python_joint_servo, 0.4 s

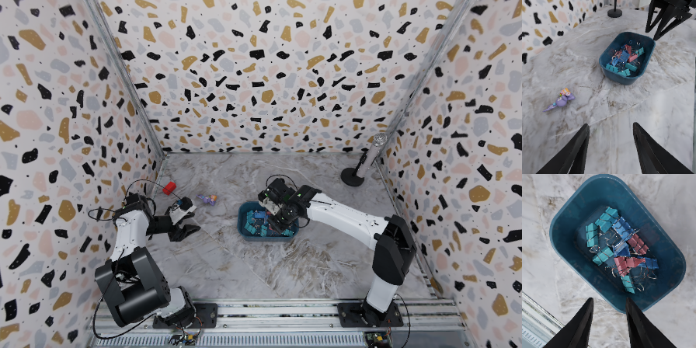R joints 48 104 87 -56 1 2, 273 -2 127, 20 20 -96, 71 -70 0, 39. L joints 28 82 56 -63 53 88, 265 295 154, 39 -71 -59, -87 -49 1, 59. Camera -123 74 891, 64 -2 -77, -1 -100 2
right.servo_j([0.836, 1.824, 1.521, -0.976, 0.010, 0.040])
right.gripper.move(0.039)
left.servo_j([0.490, 1.427, 0.973, -1.099, 0.925, 1.538])
left.gripper.move(0.059)

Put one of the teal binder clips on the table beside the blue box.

right.servo_j([0.840, 1.981, 1.701, -1.036, -0.053, -0.235])
right.gripper.move(0.040)
left.gripper.move(0.060)
